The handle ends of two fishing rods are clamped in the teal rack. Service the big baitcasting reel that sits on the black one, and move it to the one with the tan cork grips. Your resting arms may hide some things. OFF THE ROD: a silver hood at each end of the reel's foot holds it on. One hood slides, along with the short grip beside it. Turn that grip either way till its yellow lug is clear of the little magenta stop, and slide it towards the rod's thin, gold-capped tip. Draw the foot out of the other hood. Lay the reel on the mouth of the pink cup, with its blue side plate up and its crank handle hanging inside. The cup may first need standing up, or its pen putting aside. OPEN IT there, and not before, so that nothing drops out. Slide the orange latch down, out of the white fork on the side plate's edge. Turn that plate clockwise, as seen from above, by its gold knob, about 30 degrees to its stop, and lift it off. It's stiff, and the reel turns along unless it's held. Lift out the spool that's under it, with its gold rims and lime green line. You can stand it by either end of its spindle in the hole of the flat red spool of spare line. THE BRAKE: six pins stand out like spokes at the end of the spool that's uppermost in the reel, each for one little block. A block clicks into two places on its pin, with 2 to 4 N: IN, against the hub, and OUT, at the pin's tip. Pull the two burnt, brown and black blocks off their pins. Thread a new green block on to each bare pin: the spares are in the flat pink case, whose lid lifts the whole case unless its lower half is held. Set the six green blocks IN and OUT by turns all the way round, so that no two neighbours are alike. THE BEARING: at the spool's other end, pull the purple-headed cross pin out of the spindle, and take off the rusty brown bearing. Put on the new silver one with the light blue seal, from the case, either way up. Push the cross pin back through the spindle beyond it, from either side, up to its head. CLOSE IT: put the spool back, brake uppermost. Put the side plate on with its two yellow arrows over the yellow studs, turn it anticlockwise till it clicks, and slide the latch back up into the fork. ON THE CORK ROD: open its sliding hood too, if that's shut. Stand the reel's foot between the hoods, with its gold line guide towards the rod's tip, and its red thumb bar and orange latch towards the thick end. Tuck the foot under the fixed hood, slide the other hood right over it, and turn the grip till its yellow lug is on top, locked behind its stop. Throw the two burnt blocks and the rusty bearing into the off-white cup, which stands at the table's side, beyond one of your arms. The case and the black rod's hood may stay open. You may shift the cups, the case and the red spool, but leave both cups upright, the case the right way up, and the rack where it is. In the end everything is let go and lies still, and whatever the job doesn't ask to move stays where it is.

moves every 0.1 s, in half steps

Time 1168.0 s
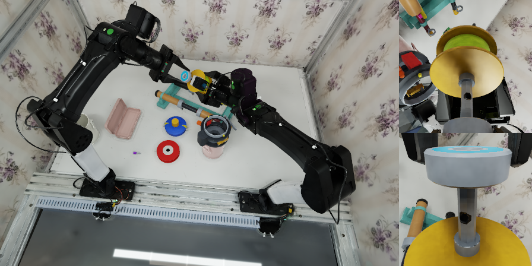C560 R501640381431526568539435565060 L489625374578562509548432555038

L513522513
R500500500500500500490 L517526512
L519528514
R500498500500500500504 L521528512
L521526512
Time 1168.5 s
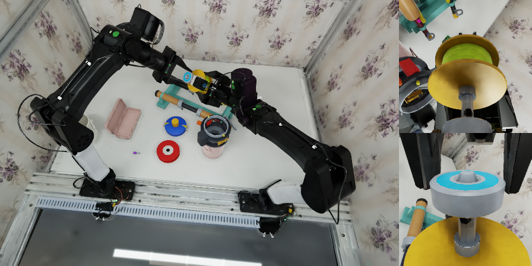C560 R501640381431526568539435565060 L491629376577563510548432555038

R500498500500500500490 L521524510
L521524510
R500498500500502500504 L521524510
L521524510
R502498502500502500490 L517520508
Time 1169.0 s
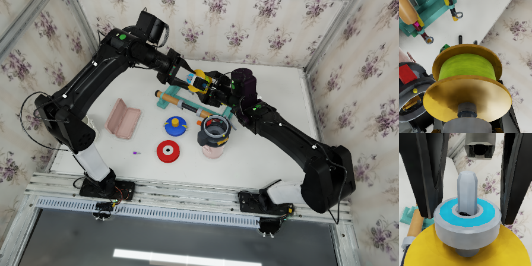C560 R501640381431526568539435565060 L494632377577563510548432555038

R502498502 L513514505
L508510503
R500498502500502500504 L506510501
R500498500 L506510501
R500498500500500500490 L506510501
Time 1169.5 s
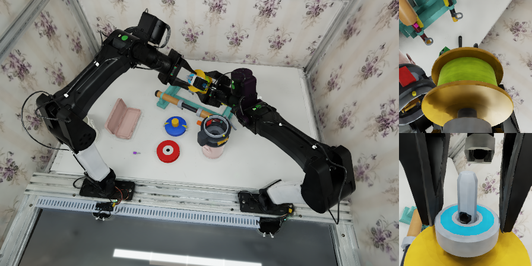C560 R501640381431526568539435565060 L494632378577563510548432555038

L506508501
R500498498500500500504 L504506500
hold
R498496500500500502490
R498496500
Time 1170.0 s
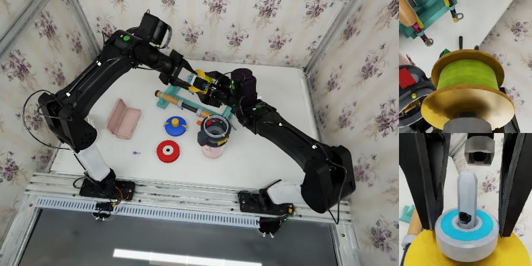C560 R501640381432526568539435565060 L495633378577563509548433556038

R498496500 L500500498498502500514
R498496500500500502504 L500500498498502500513
L500500498498500500507
R498496500500500502490
R498496500 L496496500
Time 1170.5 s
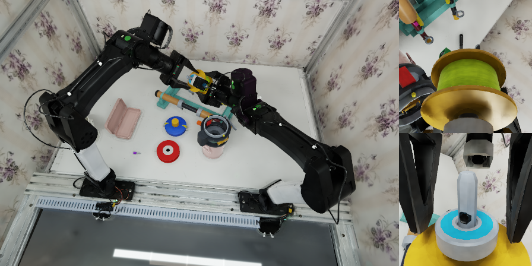C560 R501640381432526568540435565060 L496634378578563508549433556050

L496496500
R500496500502498500504 L496496500
L498496500
R500496500502500500490 L481478494
L465460487
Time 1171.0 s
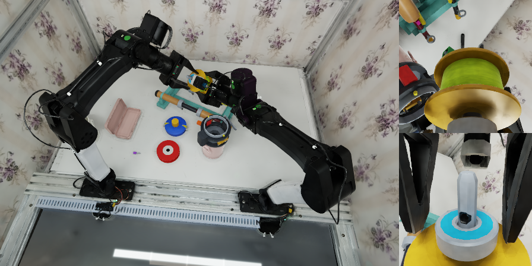C560 R501640381432526568540435565060 L495633377577563507549434557050

R500498500502500500504 L448446477
L435440470
R500500500502500500490 L412464462506502503500
L397490456509506507500
L401548457516512521495
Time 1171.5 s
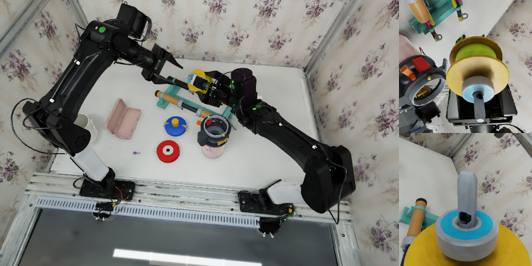C560 R501640381431526568540435565060 L480627374576564511549433557049

R500500500500500500504 L418598464521518532495
L429628471534536541495
R500502498500500498490 L428632483548548544495
L423610491568570542495
R500502500500500500504 L419590494580586539500
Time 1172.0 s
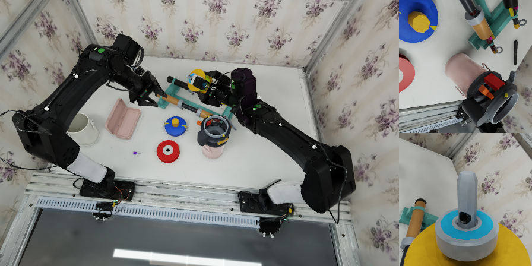C560 R501639381431525568540435565060 L466650366561579505574440531041

L421576493586600534495
R502502500500500500490 L422576487584608534495
L424578481579616533495
L424580479575620533500
R502502500500500500504 L425580475571624531495
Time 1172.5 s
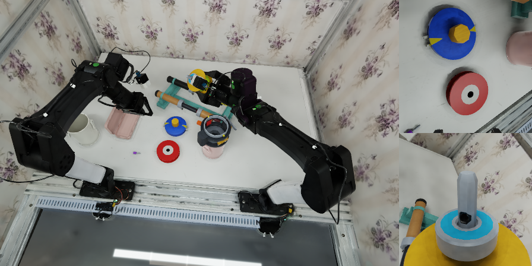C560 R501639381431525568540435565060 L452666362550586504579456457034

L425580469567626532500
R502502500500500500490 L428578465561626528495
L430576460555624525500
R500502500500500500504 L433576454546620522500
L435578450540616520500
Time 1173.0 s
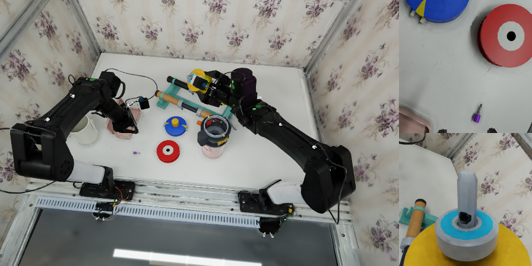C560 R501639381431525568540435564060 L439681354539592498532484407029

R502504500498500500490 L441576445534610517495
R502504500 L443574447530604515495
R500504500498500500504 L462568457521582512500
R500504498 L477562468517562508500
R500504498498500500490 L494556480511540505500
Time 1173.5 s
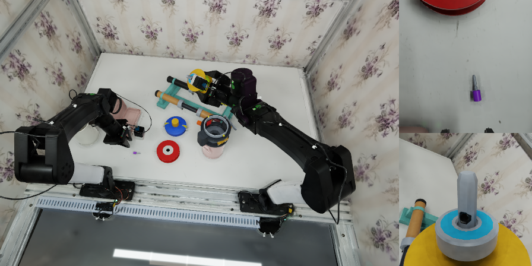C560 R501640381431525568540435564060 L431694346530595493484497401024

L503554488508524503500
R500500498500500500504 L503538494504514504500
L501526494502508502500
R500500500500500500490 L497514494
L497512488
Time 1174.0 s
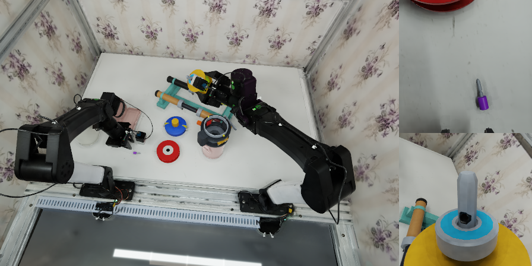C560 R501640381431526568540435565060 L432699347529595495477502403024

R500498500500500500504 L496512482
L496512480494504503500
R500498500500500500490 L496508484
L499504490
R500498500500500500504 L499502492
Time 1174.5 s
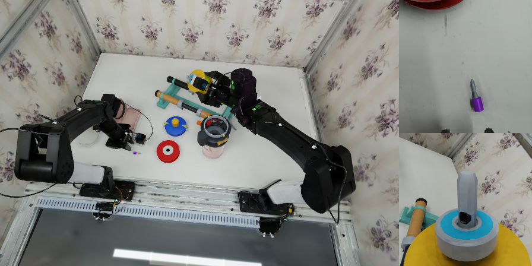C560 R501640381431526568540435565060 L431700346529596494476501403024

L499502492
R500498500500500500490 L499500494
L500500496
R500498500500500500504
hold
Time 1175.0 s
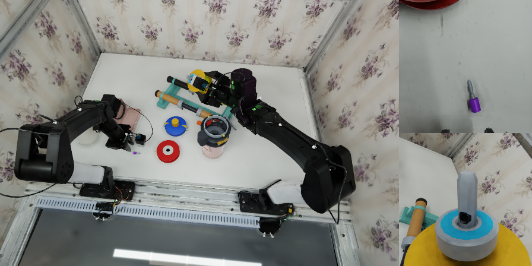C560 R501640381431526568540435565060 L431700345528596493476500403024

R500498500500500500490
hold
R500500500500500500504
L503508494500480498500
R500498500500500500490 L505518489500462498500
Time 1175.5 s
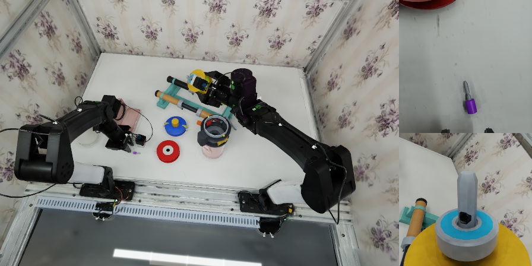C560 R501640381431526568540435565060 L431701343528596492479498402024

L507522489502450498500
R500498500500500500504 L510518501506446497500
L511516515508456497500
R500498500500500500490 L510516521506468497500
L510516525506480497500
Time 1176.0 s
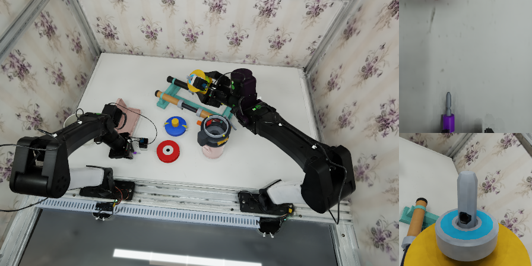C560 R501640381431526568540435565060 L432706339528596497501496400024

L510516523508488497500
R500498500500500500504 L508512519508492497500
L506512520508494497500
R500496500500500500490 L506512520508494497500
L506512518508496497500
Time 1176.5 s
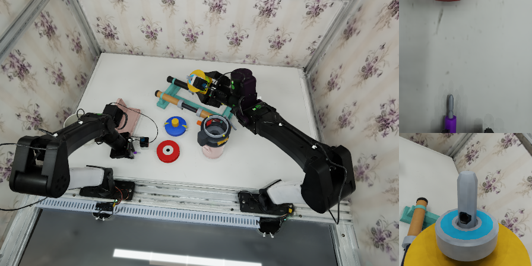C560 R501640381431526568540435565060 L433706340529596497504496400024

R500498500500500500504 L504512520508496497500
L504512520508496497500
R500500500500500500490 L504510520508496497500
L506510520510496497500
R500500500500500500504 L504510520510496497495
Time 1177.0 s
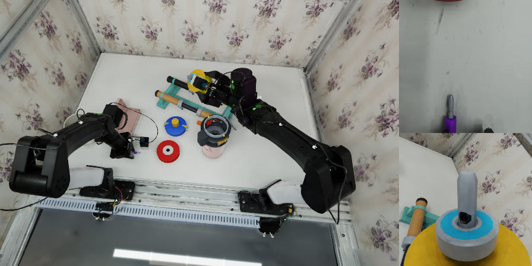C560 R501640381431526568540435565060 L433706340529596498504496400023

L504510520508496499495
R500500500500500500490 L504512516506496499490
L503512514506496499491
L503510512504496498492
R500500500500500500504 L503510508502496498494
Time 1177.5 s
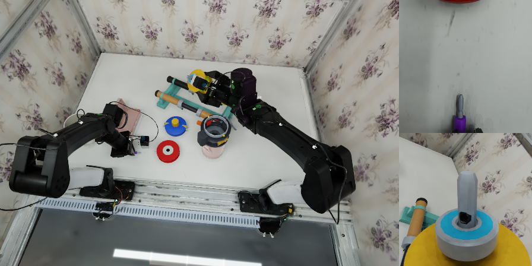C560 R501640381431526568540435565060 L433706342529596501504500400006

L502510504502498498495
R500500500500500500490 L502510502
L502510498
R500500500500500500504 L502512496
L502512496
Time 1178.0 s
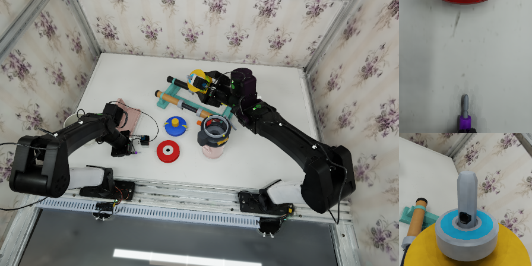C560 R501640381431526568540435565060 L433706343529596502504501400000

R500500500500500500490 L502512496
L502512496
L502512496
R500500500500500500504 L502512496
L502512496
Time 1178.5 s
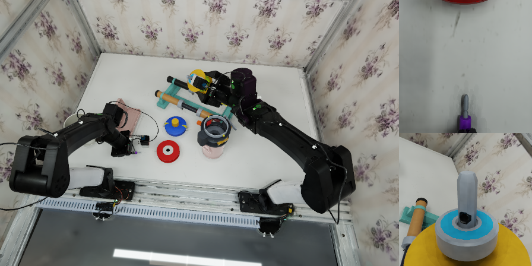C560 R501640381431526568540435565060 L433706343529596502504501400000

R500500500500500500490 L502512496
L502512496
L502512496
R500500500500500500504 L502510496498498498522
L502508496498498498522
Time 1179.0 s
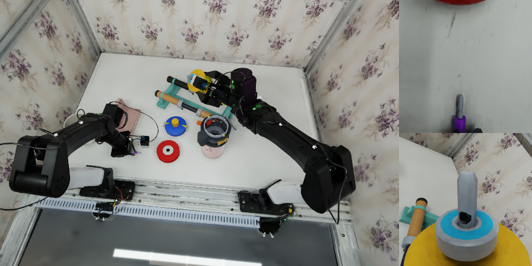C560 R501640381431526568540435565060 L433706341530595500504498400014

R500500500500500500490 L494490501500496500514
L485472511504496502500
L479452512504496502500
R500500500500500500504 L477432516506498501500
L485442515508500499500
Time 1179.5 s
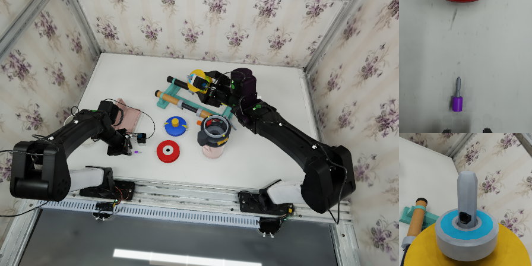C560 R501640381431526568540435565060 L431700342529596501506499400022

R500500500500500500490 L491462507
L500496500
L507512505
R500500500500500500504 L507512511
L505510512
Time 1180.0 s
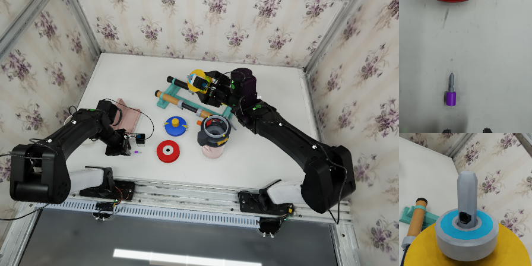C560 R501640381431526568540435565060 L431700340529596498504497400022

R500500500500500500490 L504502518506498499500
L502500518506496499500
R500500500500500500504 L502500516504496500500
L501500514506496499500
R500500500500500500490 L501498512
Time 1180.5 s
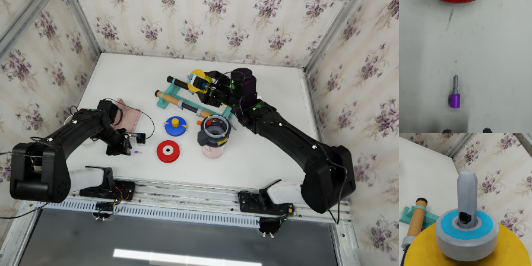C560 R501640381431526568540435565060 L431700341529596500505498400022

L501498510
R500500500500500500504 L501498506
hold
R500500500500500500490
hold
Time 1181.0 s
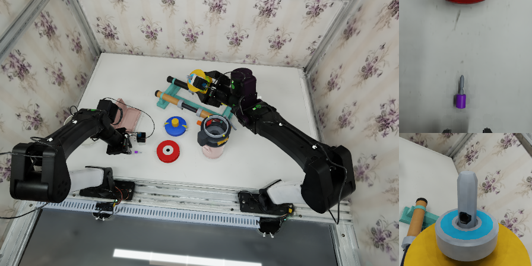C560 R501640381431526568540435565060 L431700342529596501506499400022

hold
R500500500500500500504 L506510503
L513520507500498500500
R500500500500500500490 L515526509
L513530509
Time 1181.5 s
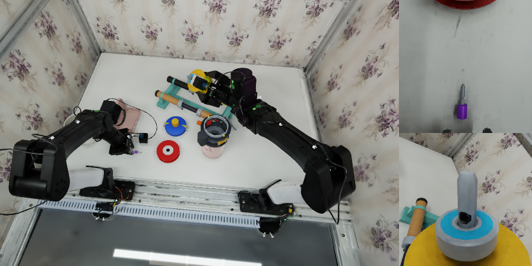C560 R501640381431526568540435565060 L433702342529596501505500400022

R500500500500500500504 L509526509
L507524507
R500500500500500500490 L505522506
L504524504
R500500500500500500504 L502518502
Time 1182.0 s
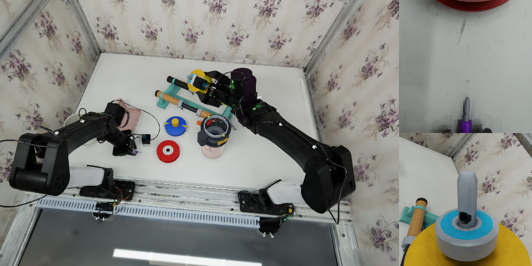C560 R501640381431526568540435565060 L434706343529596502506500400022

L502512502
R500500500500500500490 L500506502
L500506500
L500506498
R500500500500500500504 L500506498
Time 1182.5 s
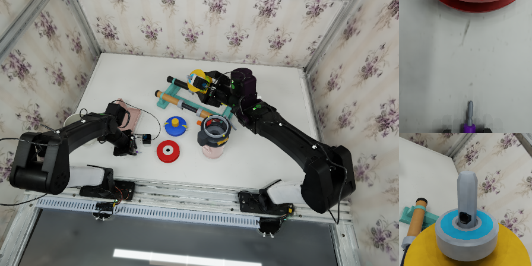C560 R501640381431526568540435565060 L435707344530596502507501400022

L500504496
R500500500500500500490 L498504496
L500502498
hold
R500500500500500500504
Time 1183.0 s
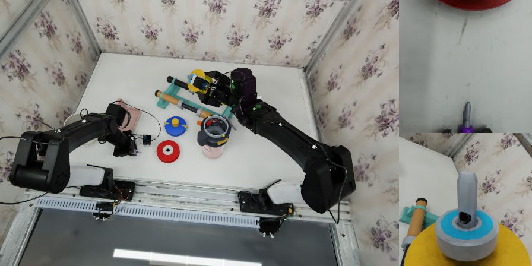C560 R501640381431526568540435565060 L435708343529596502507500400022

hold
R500500500500500500490 L500500500500500500495
L500500500500500500495
R500500500500500500504 L500500500500500500490
L500500500500500500491
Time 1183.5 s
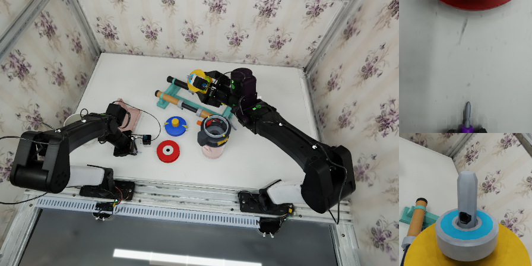C560 R501640381431526568540435565060 L435708343529596502507500400012

R500500500500500500490 L500500500500500500493
L500500500500500500495
L500500500500500500495
R500500500500500500504 L500500500500500500495
L500500500500500500495
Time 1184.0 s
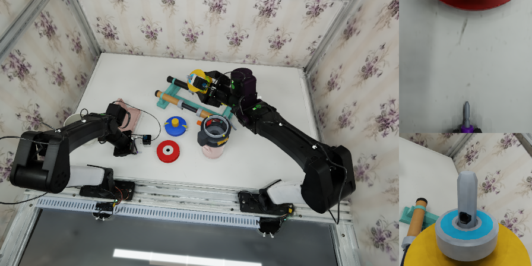C560 R501640381431526568540435565060 L435708343529596502507500400007

R500500500500500500490 L500500500500500500505
hold
hold
R500500500500500500504
R502500502491488495500 L498474500
